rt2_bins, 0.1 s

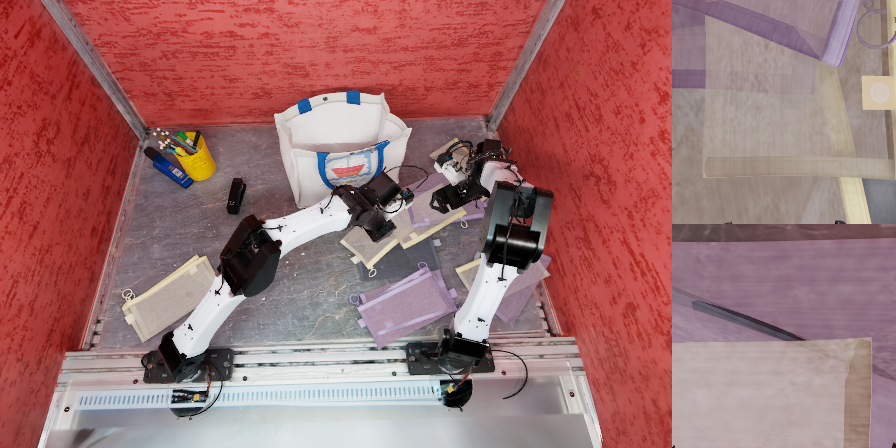R 430 -366 35, 29 27 -92, 48 -87 -10, 91. L 337 -175 53, 22 -39 -89, -87 -49 0, 45. Camera -115 -40 934, 47 -1 -88, -3 -100 -1

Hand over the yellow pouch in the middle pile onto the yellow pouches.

0 128 128 128 128 128 128 10 127 129 125 128 129 128 132
